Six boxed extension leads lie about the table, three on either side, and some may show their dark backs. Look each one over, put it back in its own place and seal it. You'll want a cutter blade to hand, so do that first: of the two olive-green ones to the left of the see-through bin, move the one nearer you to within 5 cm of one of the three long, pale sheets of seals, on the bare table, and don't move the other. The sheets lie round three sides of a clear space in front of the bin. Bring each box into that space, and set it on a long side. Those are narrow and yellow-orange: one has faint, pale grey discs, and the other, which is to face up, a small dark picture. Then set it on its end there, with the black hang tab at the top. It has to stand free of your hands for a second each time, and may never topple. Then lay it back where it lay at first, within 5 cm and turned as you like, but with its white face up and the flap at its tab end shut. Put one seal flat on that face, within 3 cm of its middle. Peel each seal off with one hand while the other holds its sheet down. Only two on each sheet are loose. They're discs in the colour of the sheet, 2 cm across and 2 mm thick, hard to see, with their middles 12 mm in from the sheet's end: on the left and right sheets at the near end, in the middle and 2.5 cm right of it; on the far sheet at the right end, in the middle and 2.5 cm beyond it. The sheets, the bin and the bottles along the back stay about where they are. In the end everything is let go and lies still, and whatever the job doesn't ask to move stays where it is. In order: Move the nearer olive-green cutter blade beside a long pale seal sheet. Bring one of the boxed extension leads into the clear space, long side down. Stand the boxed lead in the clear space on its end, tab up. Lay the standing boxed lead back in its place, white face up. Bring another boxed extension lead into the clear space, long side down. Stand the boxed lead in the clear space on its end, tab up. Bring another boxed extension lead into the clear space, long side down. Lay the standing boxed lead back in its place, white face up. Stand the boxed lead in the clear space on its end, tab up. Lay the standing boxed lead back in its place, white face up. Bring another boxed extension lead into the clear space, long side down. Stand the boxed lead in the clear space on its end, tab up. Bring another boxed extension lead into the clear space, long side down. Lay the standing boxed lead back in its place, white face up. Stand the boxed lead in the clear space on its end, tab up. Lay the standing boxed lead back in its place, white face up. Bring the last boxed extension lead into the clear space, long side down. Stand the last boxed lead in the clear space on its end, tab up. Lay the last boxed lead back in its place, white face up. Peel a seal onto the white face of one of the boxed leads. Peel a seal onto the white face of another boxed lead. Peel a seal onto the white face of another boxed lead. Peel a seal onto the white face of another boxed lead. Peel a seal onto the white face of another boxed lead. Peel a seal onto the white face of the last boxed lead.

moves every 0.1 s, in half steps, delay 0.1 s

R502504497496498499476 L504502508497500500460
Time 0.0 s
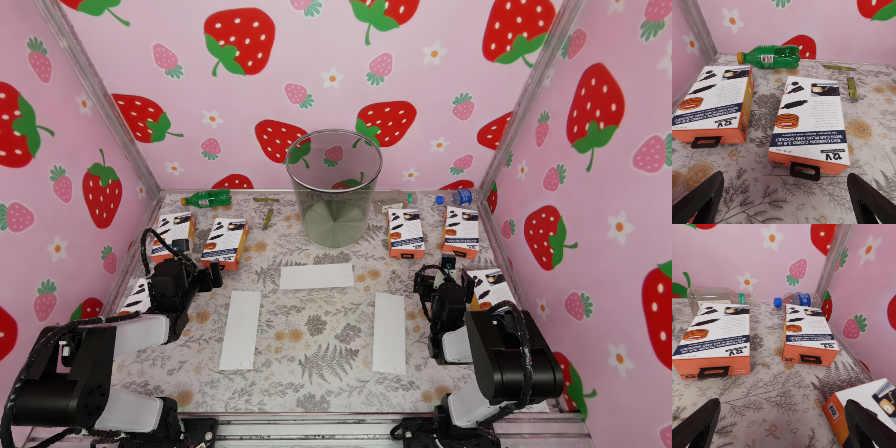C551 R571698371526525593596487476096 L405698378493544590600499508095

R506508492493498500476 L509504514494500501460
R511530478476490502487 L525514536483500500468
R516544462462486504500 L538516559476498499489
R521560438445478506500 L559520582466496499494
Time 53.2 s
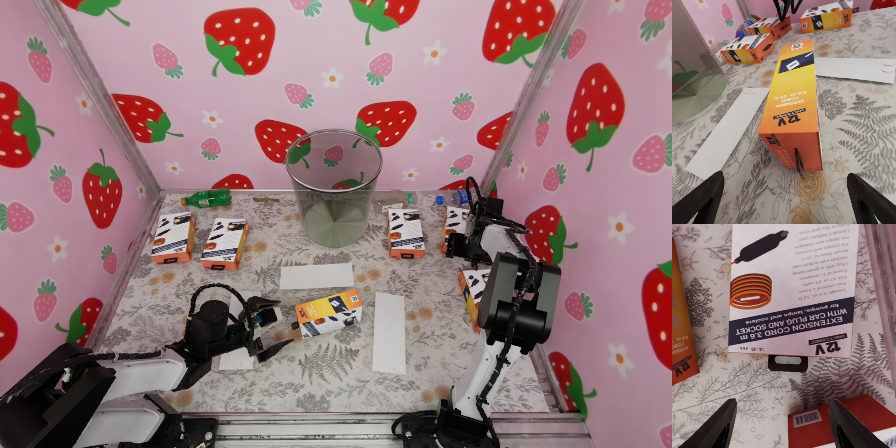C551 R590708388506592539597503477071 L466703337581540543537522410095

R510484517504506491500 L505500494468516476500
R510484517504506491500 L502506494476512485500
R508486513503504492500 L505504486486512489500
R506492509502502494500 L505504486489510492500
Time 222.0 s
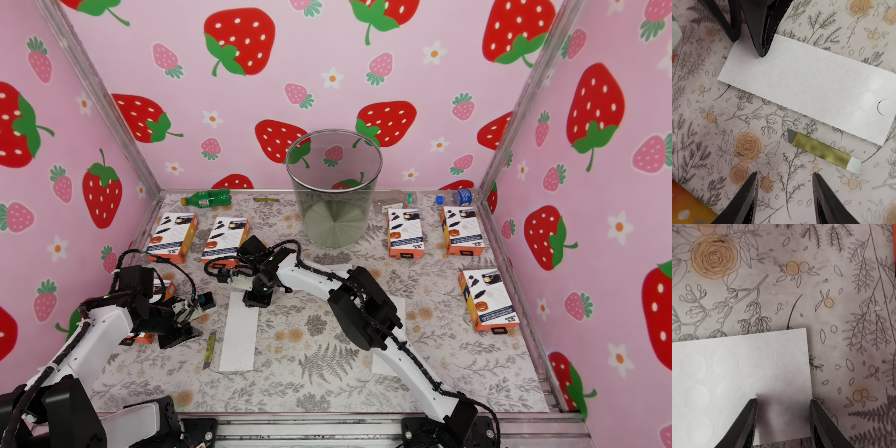C551 R438722362451587505509499600041 L415706334535590526535513407042

R505510496 L626536439516548492500
R507510498 L594540441505538494500
R507510498 L569542444498530496500
R505510496 L533540462493514500500
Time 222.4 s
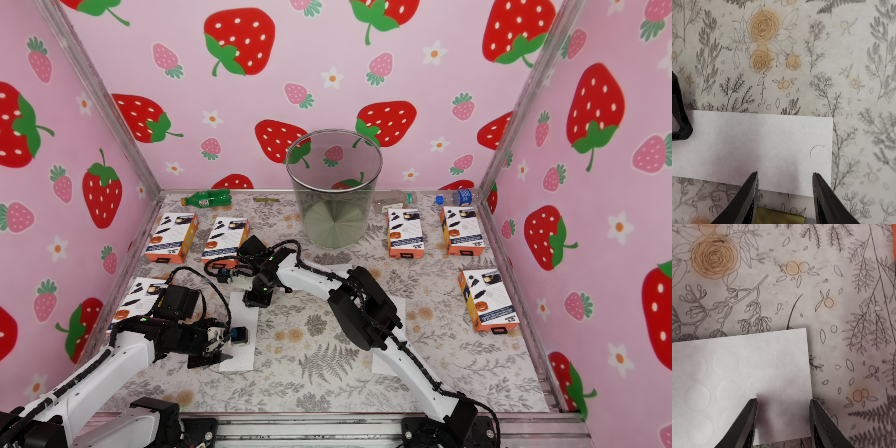C551 R438722362451587505509499600041 L434712323544588516506516401042

R507510498 L514542471486504502500
R506510499 L504538481486498502500
R506510499 L502532484488498503500
R505510496 L503520490494498501500
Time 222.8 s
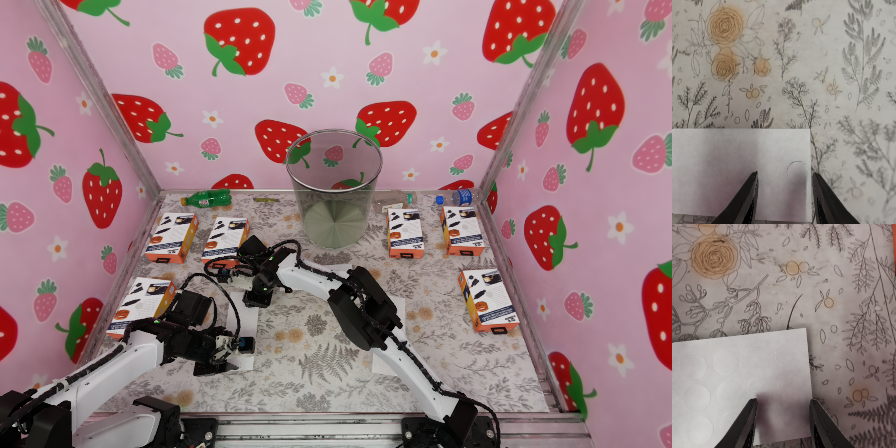C551 R438722362451587505509499600041 L436717319544589508501509400042

R507508498 L502514491
R505510496 L503510492
R505510496 L502510491
R506510499 L502510491
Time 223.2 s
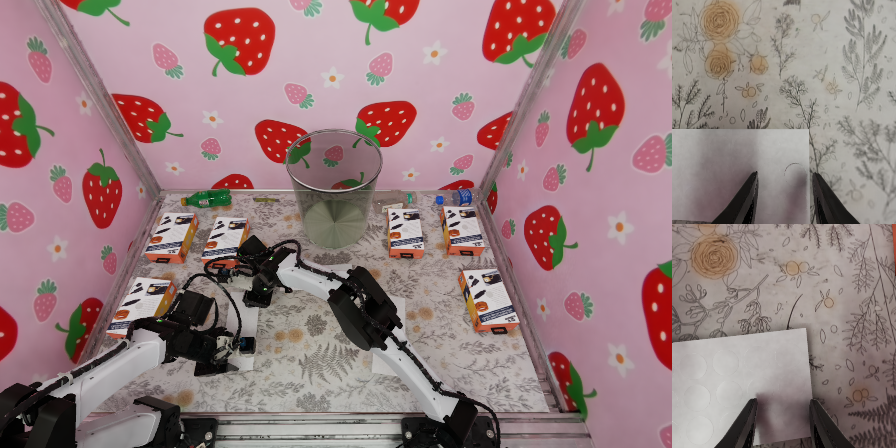C551 R438722362451587505509499600041 L436718319544590507501507400042

R506510499 L502510491
R505510496 L502508491
R506510499 L502504497
R507510498
